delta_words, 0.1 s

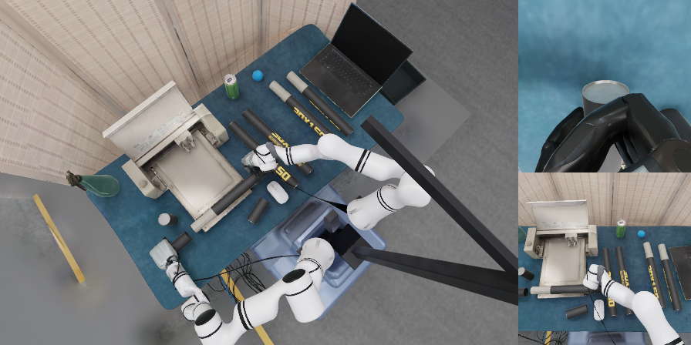R -17 1196 231, 2 66 -76, -50 66 56, 65, tips -28 86 126, -37 141 139, -36 83 85, -46 84 66, -63 80 59. L -360 1197 -82, 14 98 12, -66 0 75, 47, tips 7 91 121, 21 130 144, 23 80 81, 36 84 68, 53 80 60. Camera 1258, 0 98 20, 100 0 0

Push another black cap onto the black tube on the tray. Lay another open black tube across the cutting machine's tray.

R near 1 tipaway 0 open 7t500501499i500500500 L right 0 close 24t500500500i500500500
